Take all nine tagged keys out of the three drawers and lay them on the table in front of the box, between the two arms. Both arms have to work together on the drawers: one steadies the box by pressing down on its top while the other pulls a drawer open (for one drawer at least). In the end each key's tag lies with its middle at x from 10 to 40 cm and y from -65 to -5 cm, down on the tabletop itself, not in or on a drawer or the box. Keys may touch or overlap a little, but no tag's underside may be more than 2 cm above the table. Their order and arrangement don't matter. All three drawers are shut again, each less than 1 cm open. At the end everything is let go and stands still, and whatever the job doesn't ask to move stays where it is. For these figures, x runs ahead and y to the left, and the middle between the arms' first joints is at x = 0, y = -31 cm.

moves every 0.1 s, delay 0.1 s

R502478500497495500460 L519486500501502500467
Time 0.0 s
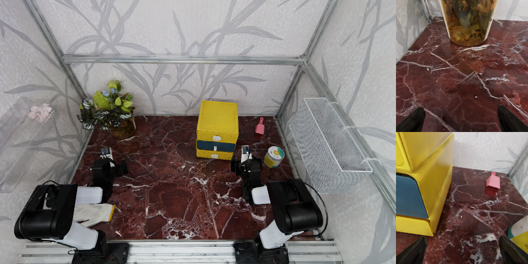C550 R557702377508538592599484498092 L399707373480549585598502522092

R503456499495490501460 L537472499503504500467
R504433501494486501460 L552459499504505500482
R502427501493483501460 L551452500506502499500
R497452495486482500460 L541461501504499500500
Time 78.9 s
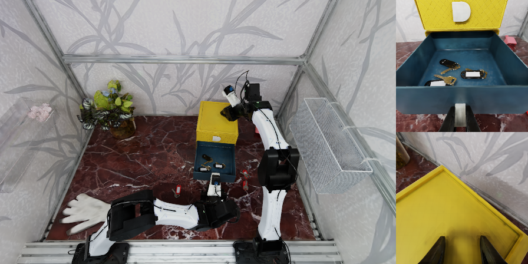C550 R532667420451565558576500565045 L519695345507526596600501492012

R502512498496501499500 L501494501
R502512498496501499500 L501494501
R502512498496501499500 L501495502
R502512498496500499500 L502495501
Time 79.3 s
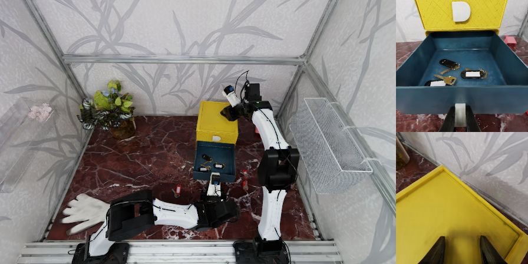C550 R533667420451564558577500564045 L518695345507527596600501492012

R502512498496500499500 L502496501
R502512497496500499500 L502496501
R501512497496500499500 L502496501
R501512497496500499500 L502496501
R501512497496500499500 L502496501
R501512497496500499500 L502497500
R501512497496500499500 L502497500
R501513497496500499500 L502497500
R501512497496500499500 L502497500
R501512497496500499500 L502497500
R501512497496500499500 L502497500
R501512497496500499500 L502497500
R501513497496500499500 L502497500
R501512497496500499500 L502497500
R501512497496500499500 L501496496500500500540
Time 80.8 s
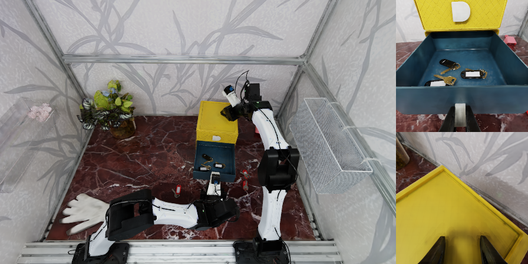C550 R533667420451564558577500564045 L518695345508527596600501492012

R501512497496500499500 L501495493500500500540
R502512498497500499500 L499488486495500498533
R502512498496501499500 L491495481489500501506
R501512498496501499500 L487500487481502505500
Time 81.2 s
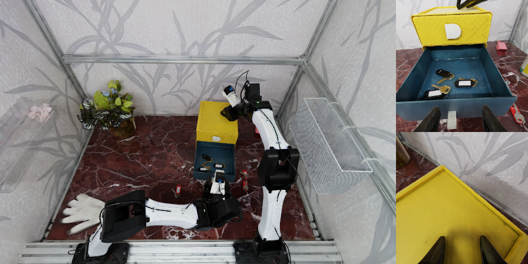C550 R533667420451565558576500565045 L522682342512526596599502487055

R501512498496501499500 L486503493475504506500
R502512498496501499500 L484510502471505508500
R502512498496501499500 L481519509468505509500
R502512498496501499500 L477530517467505511500
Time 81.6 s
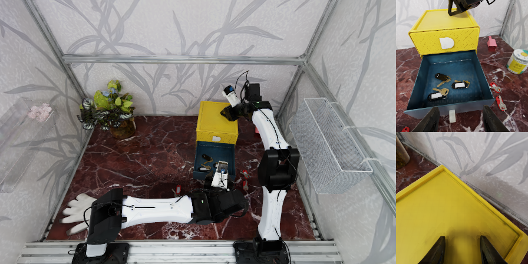C550 R533667420451565558576500565045 L522669341520542588597501477055

R502512498496501499500 L477537519465506512500
R502512498496501499500 L479540517466506512500
R502512498496501499500 L483540512468505510500
R502512498496501499500 L486543506471504509500
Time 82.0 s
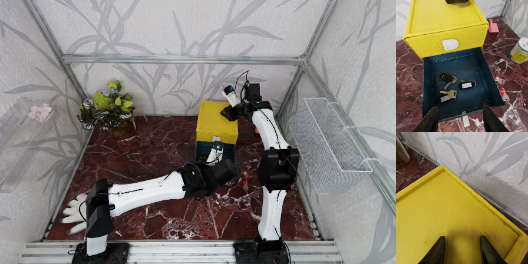C550 R533667420451565558576500565045 L518665350523560577595502470055

R502512498496501499500 L490551499476502509500
R502512498496501499500 L492557498477500510500
R502512498496501499500 L493558499478498510500
R502512498496501499500 L493554503479497509500
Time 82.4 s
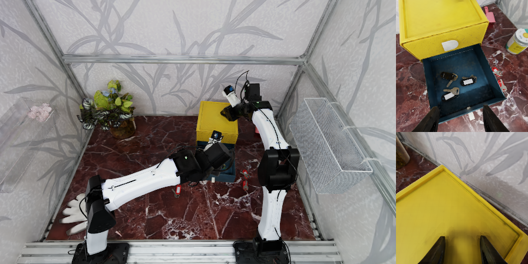C550 R533667420451565558576500565045 L516664353527571565592501461055

R502512498496501499500 L491551505480495508500
R502512498496501499500 L491549504481495508500
R502512498496501499500 L492550503481495508500
R502512498496501499500 L492551502481495508500
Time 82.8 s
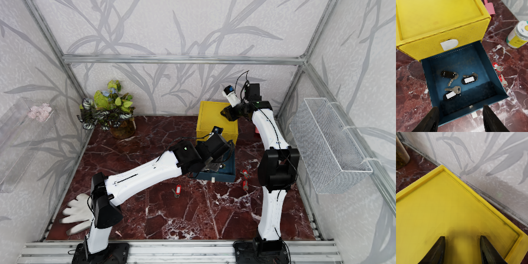C550 R533667420451565558576500565045 L515663355528576559590500457055

R502512498496501499500 L492552500483493507500
R502512498496501499500 L493552498485492507500
R502512498496501499500 L494552497486492506500
R501512498496501499500 L496550498487491505500
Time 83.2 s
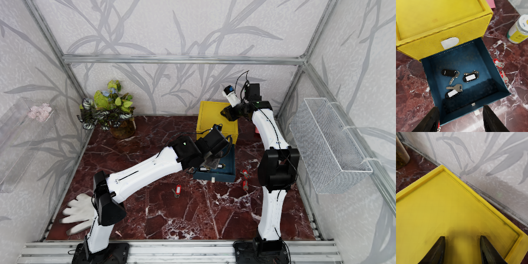C550 R533667420451565558576500565045 L514663356527579555589501455055

R502512498496501499500 L496550499487491505500
R502512498496501499500 L496549499488490505500
R502512498496501499500 L496545499489490504500
R502512498496501499500 L496534499491491502500
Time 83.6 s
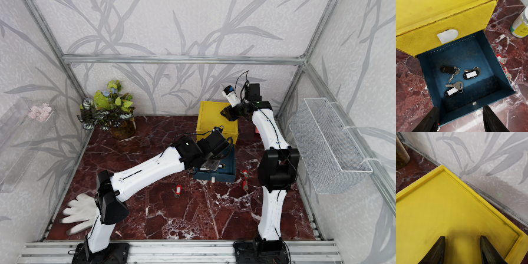C550 R533667420451565558576500565045 L514671356523583551590502456055

R502512498496501499500 L496520498494492500500
R502512498496501499500 L498508499497493498500
R502512498496501499500 L500501500499495498500
R502512498496501499500 L500500500500497499500
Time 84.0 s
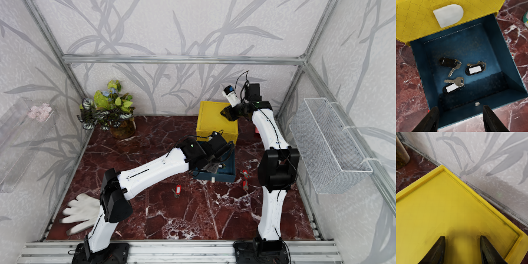C550 R533667420451565558576500565045 L513676355519586548592501462055

R502512498496501499500
R502512498496501499500
R502512498496501499500
R502512498496501499500 L504503502501508500513
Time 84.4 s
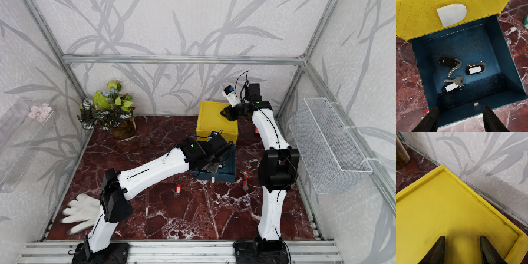C550 R533667420451565558576500565045 L513676355519586548593500463055

R502512498496501499500 L507506505501516500513
R502512498496501499500 L510507507501523499507
R502512498496501499500 L513501509502527497500
R502512498496501499500 L516494509503529495500
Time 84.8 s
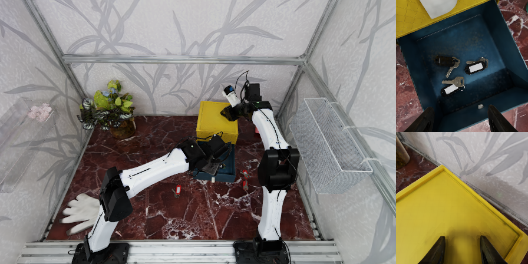C550 R533667420451565558576500565045 L513683357522588542587502450068

R502512498496501499500 L519490507503531494500
R502512498496501499500 L519489506504531493500
R502512498496501499500 L519491505504532493500
R502512498496501499500 L518494505503532494500
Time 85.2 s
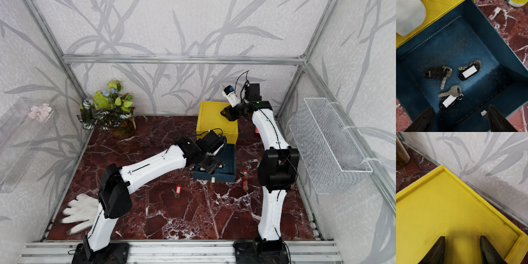C550 R533667420451565558576500565045 L516685359534587535572500430068

R502512498496501499500 L519494505503532495500
R502512498496501499500 L520497505503532495500
R502512498496501499500 L521499506503532495500
R502512498496501499500 L520500505503532494500
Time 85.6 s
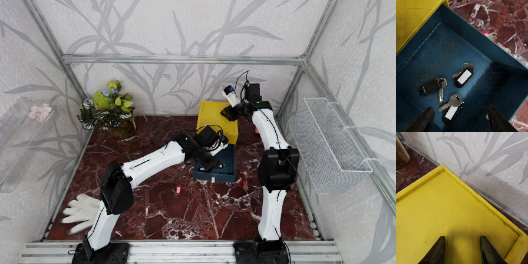C550 R533667420451565558576500565045 L519687361543587524551499414068

R502512498496501499500 L519500504503533494500
R502512498496501499500 L517504503502533495500
R502512498496501499500 L517508502502533495500
R502512498496501499500 L514511500501527496500
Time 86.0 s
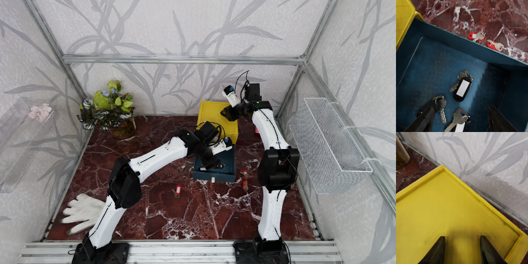C550 R533667420451565558576500565045 L524691364550586512526499403068

R502512498496501499500 L511511497501521496500
R502512498496501499500 L509508496501516496500
R502512498496501499500 L509503497501513495500
R502512498496501499500 L508501499501511495500
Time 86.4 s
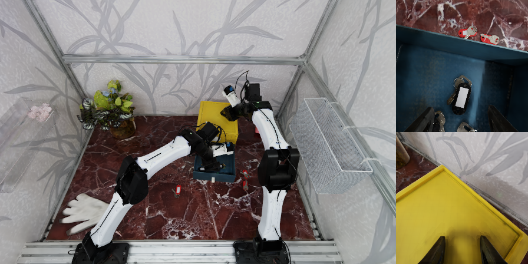C550 R533667420451565558576500565045 L525697363551586504511498401068

R502512498496501499500 L508501501501509495500
R502512498496501499500 L508500502501508495500
R502512498496501499500 L509499503502508494500
R502512498496501499500 L509497503502508494500
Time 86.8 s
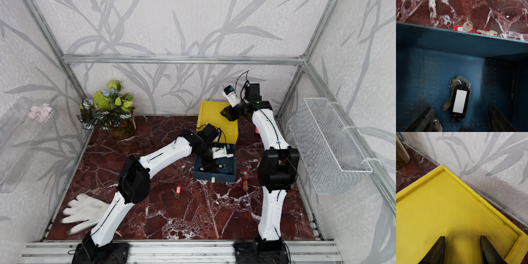C550 R533667420451565558576500565045 L525700363551586501507497400068

R501512498496501499500 L509495503502507494500
R501512498496501499500 L509493503502505494500
R502512498496501499500 L509491502502504494500
R502512498496501499500 L509490502501504494500
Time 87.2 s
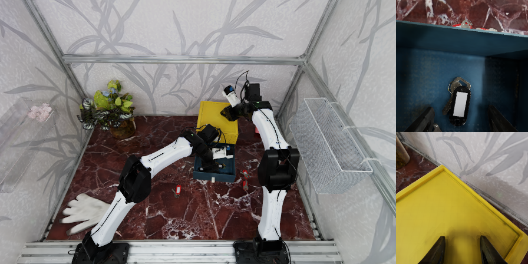C550 R533667420451565558576500565045 L525701363551586500504498400068

R502512498496501499500 L508491502501504495500
R502512498496501499500 L508491501501504495500
R502512498496501499500 L505492501501503496500
R502512498496501499500 L503495500500502497500
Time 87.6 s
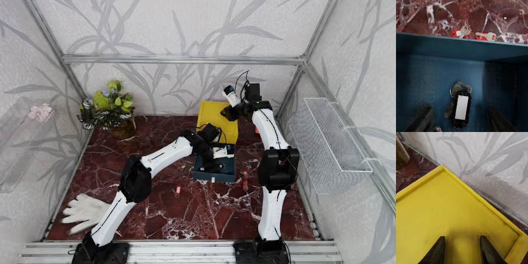C550 R533667420451565558576500565045 L527700363554584499502498400068

R502512498496501499500 L502496501
R502512498496501499500 L502496501
R502512498496501499500 L501497501
R502512498496501499500 L501498501
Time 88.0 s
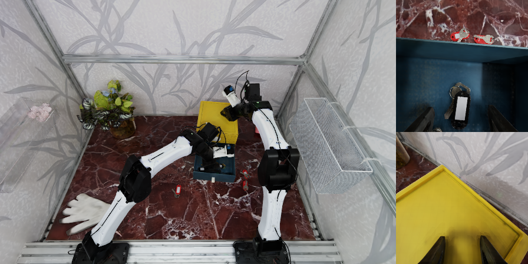C550 R533667420451565558576500565045 L527699364555583499501498400068

R502512498496501499500
R502512498496501499500
R502512498496501499500 L499505500501500500495
R502512498496501499500 L499510500500500500495
R502512498496501499500 L497513499500500501492
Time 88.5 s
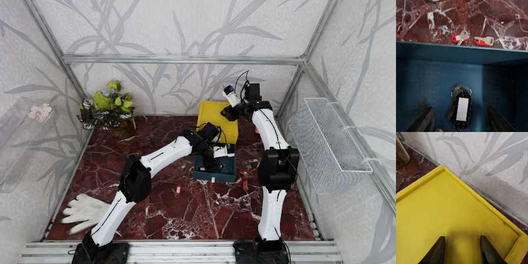C550 R533667420451565558576500565045 L527699364556583499501499400065

R502512498496501499500 L494513498500500501492
R502512498496501499500 L494510498500500501492
R502512498496501499500 L494507498500500501492
R502512498496501499500 L494507495498500502492
